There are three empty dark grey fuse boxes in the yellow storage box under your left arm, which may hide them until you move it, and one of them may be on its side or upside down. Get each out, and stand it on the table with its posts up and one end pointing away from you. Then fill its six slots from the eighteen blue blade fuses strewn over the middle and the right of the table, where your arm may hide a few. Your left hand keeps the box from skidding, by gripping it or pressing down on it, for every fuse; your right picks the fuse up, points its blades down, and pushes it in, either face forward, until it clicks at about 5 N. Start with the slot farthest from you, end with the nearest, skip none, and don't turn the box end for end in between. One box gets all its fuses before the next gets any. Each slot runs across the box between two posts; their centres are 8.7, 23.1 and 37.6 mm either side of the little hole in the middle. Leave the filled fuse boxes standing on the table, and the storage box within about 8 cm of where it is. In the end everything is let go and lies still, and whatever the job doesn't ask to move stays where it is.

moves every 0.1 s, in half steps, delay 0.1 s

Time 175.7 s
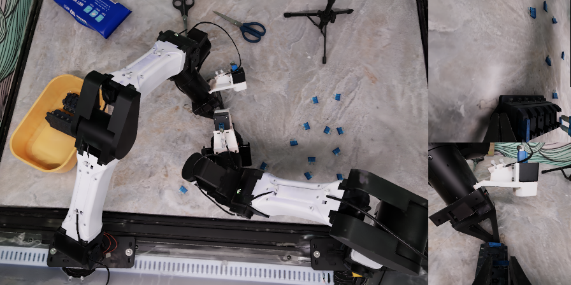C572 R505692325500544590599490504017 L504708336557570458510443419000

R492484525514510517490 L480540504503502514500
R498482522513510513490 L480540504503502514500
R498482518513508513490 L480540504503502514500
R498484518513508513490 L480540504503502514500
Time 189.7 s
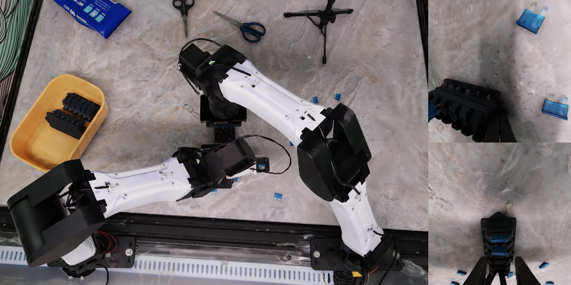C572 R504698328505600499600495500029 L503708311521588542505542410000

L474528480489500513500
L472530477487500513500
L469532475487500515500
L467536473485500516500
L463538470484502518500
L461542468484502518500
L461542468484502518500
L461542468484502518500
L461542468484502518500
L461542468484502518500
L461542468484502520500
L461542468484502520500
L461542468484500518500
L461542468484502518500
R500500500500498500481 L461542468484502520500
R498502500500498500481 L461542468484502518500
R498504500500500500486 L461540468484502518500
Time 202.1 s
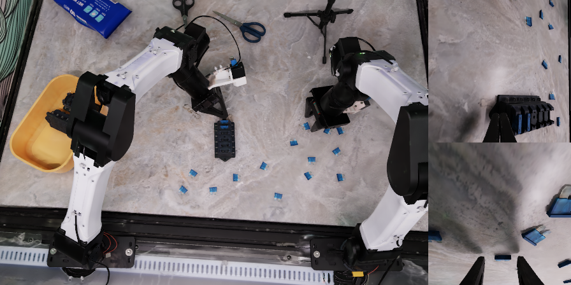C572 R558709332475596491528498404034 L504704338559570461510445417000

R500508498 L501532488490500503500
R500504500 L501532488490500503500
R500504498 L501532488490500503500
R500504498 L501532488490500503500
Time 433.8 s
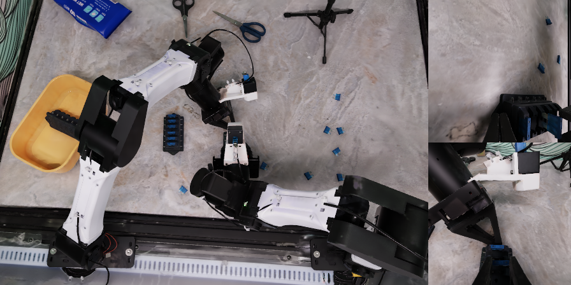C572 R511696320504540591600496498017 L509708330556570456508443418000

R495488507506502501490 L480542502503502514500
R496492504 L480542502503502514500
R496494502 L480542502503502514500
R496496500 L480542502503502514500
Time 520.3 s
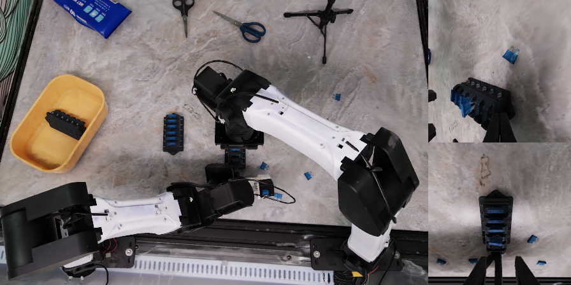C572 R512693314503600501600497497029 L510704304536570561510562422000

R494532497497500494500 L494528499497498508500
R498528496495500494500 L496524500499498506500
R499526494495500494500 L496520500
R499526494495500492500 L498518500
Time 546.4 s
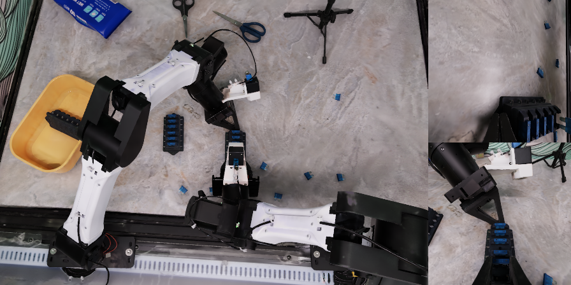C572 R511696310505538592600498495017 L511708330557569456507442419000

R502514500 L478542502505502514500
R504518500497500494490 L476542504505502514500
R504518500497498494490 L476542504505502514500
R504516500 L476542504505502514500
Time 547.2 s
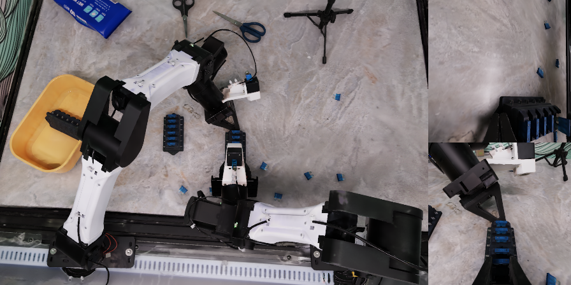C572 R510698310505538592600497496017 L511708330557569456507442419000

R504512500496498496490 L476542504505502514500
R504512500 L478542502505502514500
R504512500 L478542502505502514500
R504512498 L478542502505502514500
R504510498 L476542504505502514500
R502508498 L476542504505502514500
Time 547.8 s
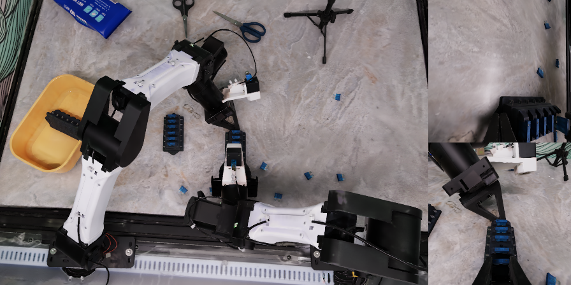C572 R510698310505539592600496496017 L511708330557569456507442419000

R502506498 L476542504506502516500
R502506498 L478542504506502516500
R502506498 L478540502503502514500
R502506498 L478542502503502514500
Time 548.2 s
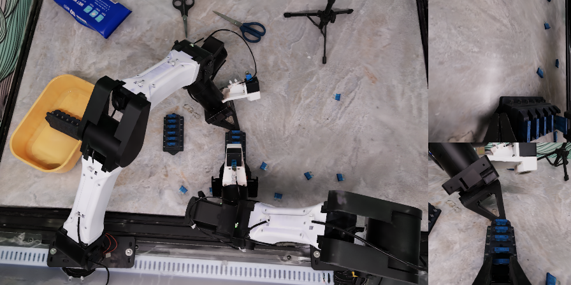C572 R510699310505539592600496496017 L511708330557569455507442419000

R502506498 L478540504503502514500
R502506498 L478540502503502514500
R502504498 L478540502503502514500
R502504498 L480540502503502514500
R502504498 L480540502503502514500
R502504498 L480540502503502514500
R502504498 L478540502503502514500
R502504500 L480540502503502514500
L480540502503502514500
L480540502503502514500
R502504500 L478540502503502514500
R506504501502502500490 L478540502503502514500
R510504503504502500490 L478540502503502514500
R511502505506502499490 L480540502505502514500
R513502505508504497490 L480540502505502514500
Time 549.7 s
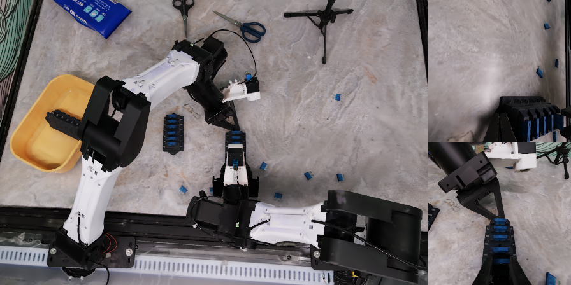C572 R511699310505539592600497496017 L511708330557569455507442419000

R513502505506504497490 L478540504505502514500
R513502505506504495490 L478540504505502514500
R513502505506504495490 L478540504505502514500
R513502505506504495490 L478540504505502514500
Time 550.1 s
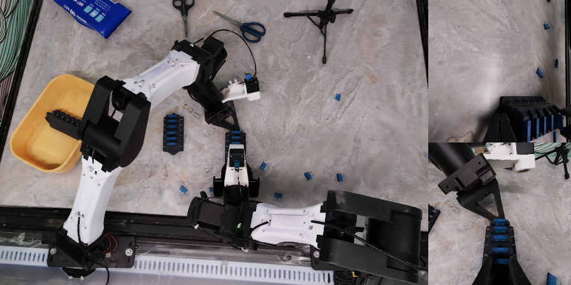C572 R511699310504538592600498496017 L511708330557569455507442419000

R513502505505504493490 L478540504505502514500
R513502505503504494490 L478540504505502514500
R513502505503504494490 L478540502505502514500
R513502505503504494490 L480540502505502514500
R513502505503504494490 L480540502505502514500
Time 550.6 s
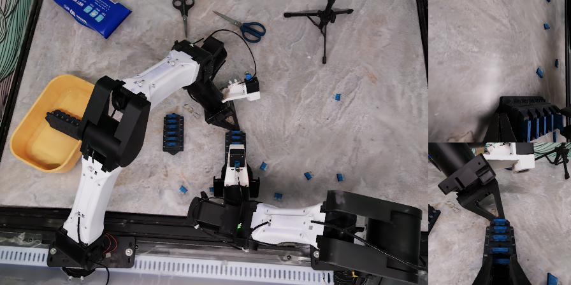C572 R511699310504538593600499496017 L511708330557569455507441419000

R513502505503504494490 L478540504506502516500
R513502505503504494490 L478540504506502516500
R509500505506504495504 L478540504506502516500
R505498506508504499500 L478540504506502516500
R501496506508504503514 L478540504506502516500
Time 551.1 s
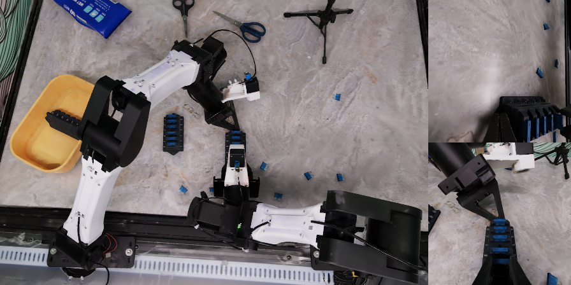C572 R511699310504538593600499496017 L511708330557569455507441419000

R497492506511504505500 L478540504506502516500
R497490506511504505508 L478540504506502516500
R493478509511504509500 L478540504506502516500
R495460509511504509500 L478540504506502516500
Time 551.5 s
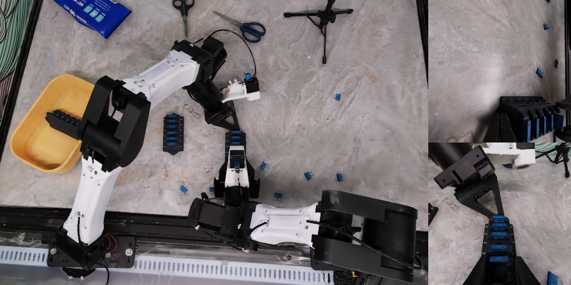C572 R511701310504538592600498496029 L511708330557569455507441419000

R493442509513504511500 L478540504506502516500
R495424509511506509500 L478540504506502516500
R495408509511506509500 L478540504506502516500
R493410509503508510500 L478540504506502516500
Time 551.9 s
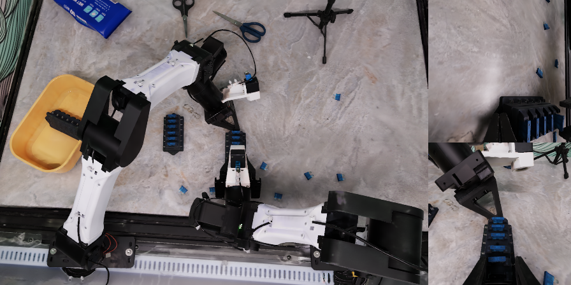C572 R512699309504539592600497497029 L511708330557569455507441419000

R493420509495512513500 L478540504506502516500
R499440508481516514500 L478540504506502516500
R507456507469520515500 L478540504506502516500
R513466505464522518500 L478540504506502516500
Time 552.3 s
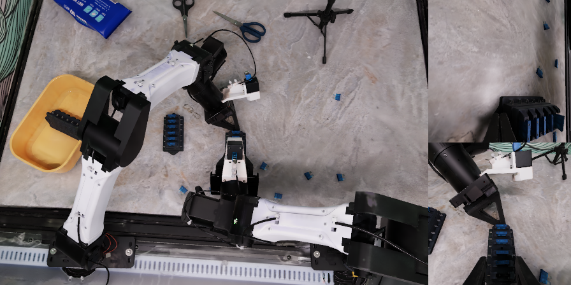C572 R510692309506547588600498494029 L511708330557569455507441419000

R514472503460522518500 L478540504506502516500
R512476501460522520500 L478540504506502516500
R510476499458522520500 L478540504506502516500
R508478499460522520500 L478540504506502516500
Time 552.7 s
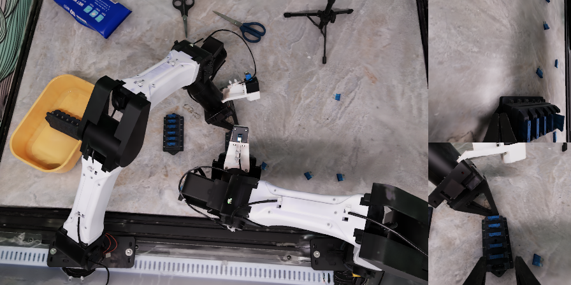C572 R512693309512568572599499484029 L511708330557569455507441419000

R504478500460522520500 L478540504506502516500
R502482502460520520500 L478540504506502516500
R500486502458520518500 L478540504506502516500
R496492504458520518500 L478540504506502516500
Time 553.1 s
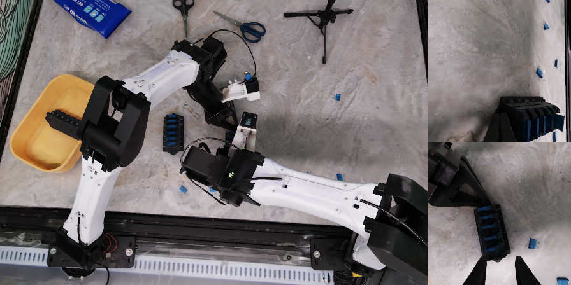C572 R514693308513585551596501474029 L511708330557569455507441419000

R494496505457518516500 L478540504506502516500
R492498505457518514500 L478540504506502516500
R490496505457516514500 L478540504506502516500
R485496508461514514500 L478540504506502516500
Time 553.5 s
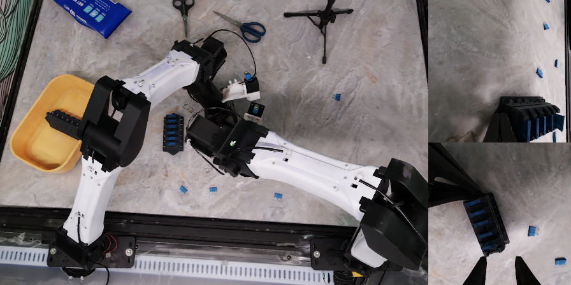C572 R514695307510596525593500463029 L511708330557569455507441419000

R485496508465512512500 L478540504506502516500
R485498510477508508500 L478540504506502516500
R485498512486504505500 L478540504506502516500
R489494513 L478540504506502516500
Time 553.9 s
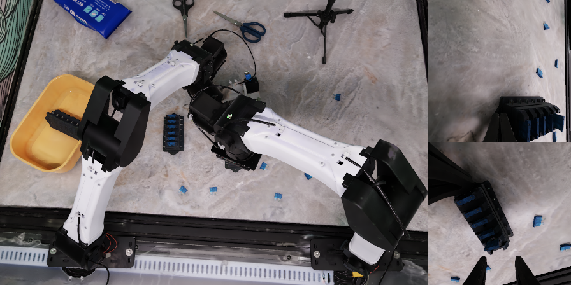C572 R512697307506600504590496457029 L511708330557569455507441419000

R490492519 L478540504506502516500
R490494525508498501500 L478540504506502516500
R491494529510500501500 L478540504506502516500
R491494531512500501500 L478540504506502516500
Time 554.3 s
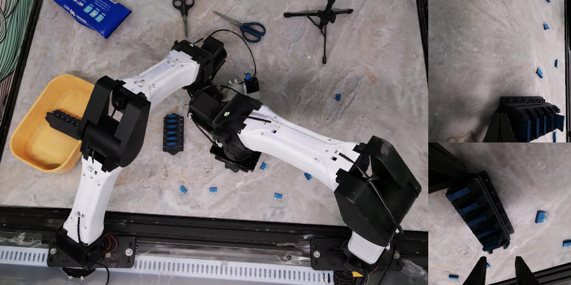C572 R512699305506600499590494457029 L511708330557569455507441419000

R491490531514500503500 L478540504506502516500
R491486533514500503500 L478540504506502516500
R491486531514500503500 L478540504506502516500
R493486531514500501500 L478540504506502516500
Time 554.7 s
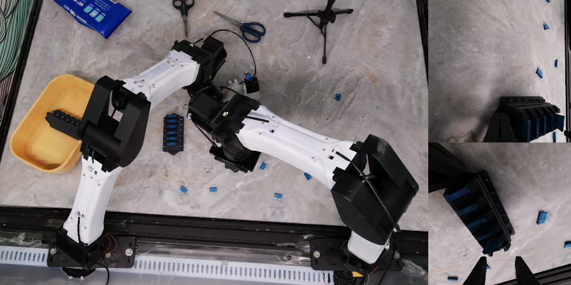C572 R511699305506600498590494457029 L511708330557569455507441419000

R493486531514500501500 L478540504506502516500
R493486529514500501500 L478540504506502516500
R496490524510500501500 L478540504506502516500
R501496514506500499500 L478540504506502516500
R503498508 L478540504506502516500
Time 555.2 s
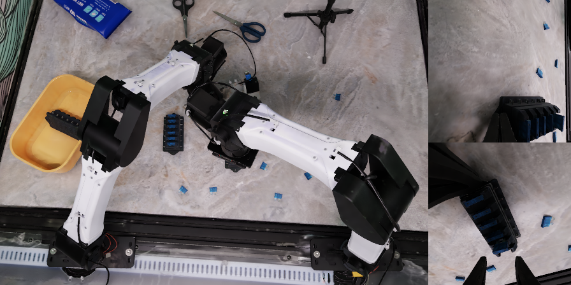C572 R510698308505600503590497457029 L511708330557569455507441419000

L478540504506502516500
L478540504506502516500
L478540504506502516500
L478540504506502516500
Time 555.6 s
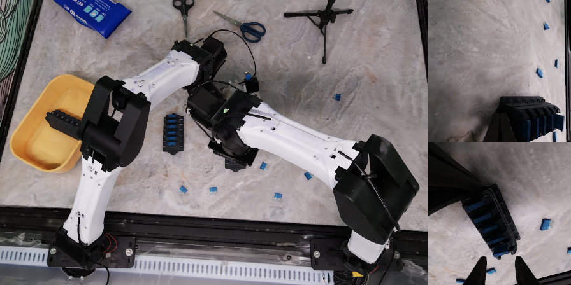C572 R510698309505600504590497457029 L511708330557569455507441419000

R498500498500500500480 L478540504506502516500
R498502500500500500480 L478540504506502516500
R498504500500500500487 L478540504506502516500
R498506500 L478540504506502516500
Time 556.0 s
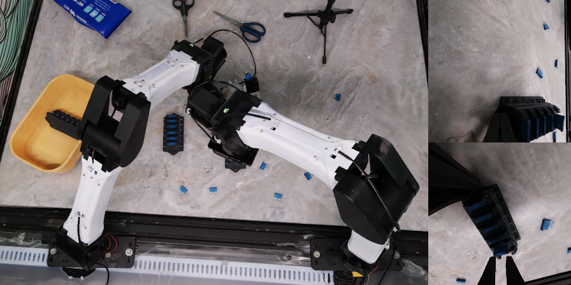C572 R510698309505600504590497457008 L511708330557569455507441419000

R500508500 L478540504506502516500
R500510500498500498500 L478540504506502516500
R502512498 L478540504506502516500
R504512498 L478540504506502516500
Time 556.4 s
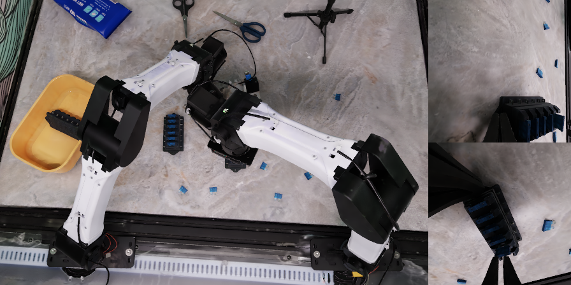C572 R510698310505600504590497457004 L511708330557569455507441419000

R505516493495500494500 L478540504506502516500
R507520491495500494500 L478540504506502516500
R516540480489500489500 L478540504506502516500
R524552474484500485500 L478540504506502516500
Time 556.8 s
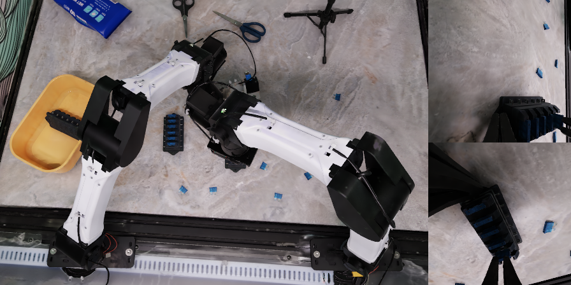C572 R510700309506600503590496457004 L511708330557569455507441419000

R527558469482500484500 L478540504506502516500
R533568465480500480500 L478540504506502516500
R536576460478500478500 L478540504506502516500
R540582456476500476500 L478540504506502516500
R544586453474500476500 L478540504506502516500
R545590449473500474500 L478540504506502516500
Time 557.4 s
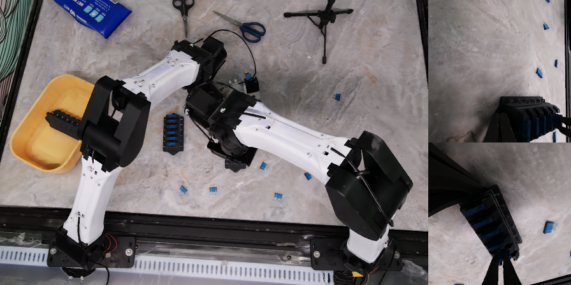C572 R510700310507600503590495457004 L511708330557569455507441419000

R543590451474500476500 L478542504506502516500
R547592449471500475500 L478540504506502516500
R549596447471500473500 L478540504506502516500
R551600443469500473500 L478540504506502516500
R553594443471500473500 L478540504506502516500
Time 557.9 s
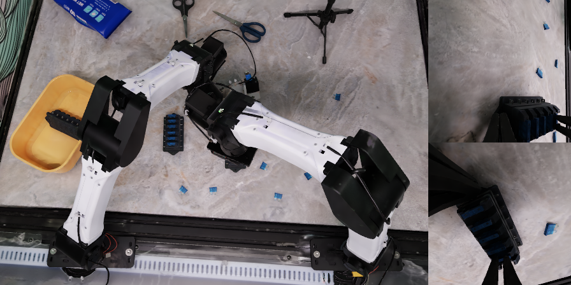C572 R510701309508600502590494457004 L511708330557569455507441419000

R553594443471500473500 L478540504506502516500
R553594443471500473500 L478540504506502516500
R553592445471502473500 L478540504506502516500
R553592445471502473500 L478540504506502516500
R553592445471502473500 L478540504506502516500
R553592443471500473500 L478540504506502516500
R553592443471500473500 L478540504506502516500
R553592445471502473500 L478540504506502516500
R545580449474502476500 L478540504506502516500
R540570456478500480500 L478540504506502516500
R523538470487500489500 L478540504506502516500
R508506483494500499500 L478540504506502516500
R514476483498498500500 L478540504506502516500
R520444482500496502500 L478540504506502516500
R528434475502484500500 L478540504506502516500
R535428470502474500500 L478540504506502516500
